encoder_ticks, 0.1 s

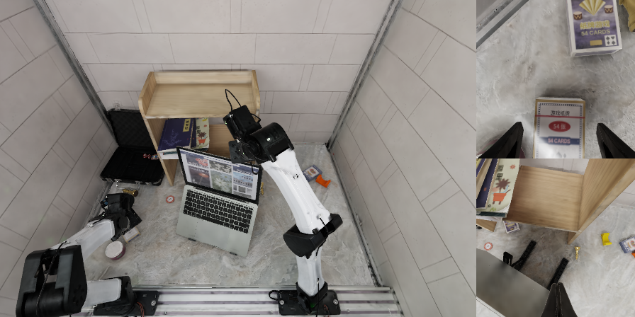R joints 38 112 147 -89 17 21, 367 -87 375, 63 9 -77, 18 -98 3, 0. L joints 9 76 32 -20 -18 -32, 265 392 46, 36 35 -86, 70 -72 0, 71. Camera -120 -64 909, 65 -1 -76, 0 -100 0
2479,3320,3721,1034,2244,2288,0,2151,2912,2407,1824,1848,1680,71

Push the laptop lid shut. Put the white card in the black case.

2466,3324,3702,1044,2220,2288,0,2158,2946,2384,1873,1867,1700,70
